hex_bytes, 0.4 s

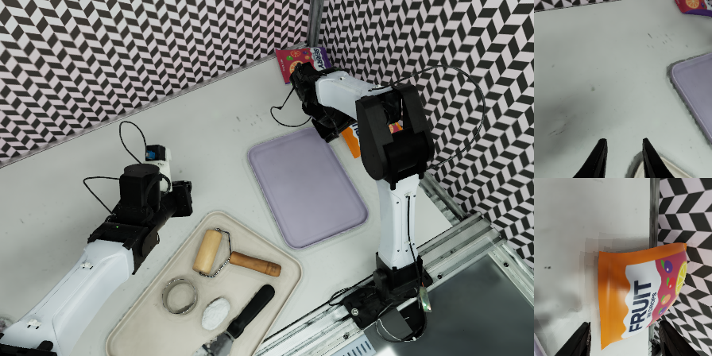R 206 758 560, 56 79 25, 73 -61 31, 59. L -193 693 350, 16 66 74, 98 -21 -2, 32. Camera 804, 0 88 47, 100 1 0

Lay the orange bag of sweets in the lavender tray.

7FF8018028008008005A3800800800800800800A55
